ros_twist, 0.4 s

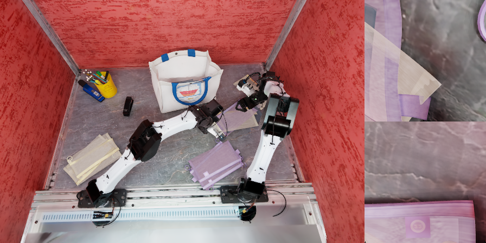R 458 -381 25, 24 35 -91, 58 -80 -15, 92. L 347 -200 13, 27 -37 -89, -53 71 -46, 2. Camera -115 -40 934, 47 -1 -88, -3 -100 -1

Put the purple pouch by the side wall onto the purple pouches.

right_twist: {linear: {x: -0.001, y: 0.000, z: -0.014}, angular: {x: 0.00, y: 0.00, z: 0.00}}
right_gripper: {position: 0.092}
left_twist: {linear: {x: 0.000, y: -0.001, z: 0.003}, angular: {x: 0.00, y: 0.00, z: 0.00}}
left_gripper: {position: 0.001}
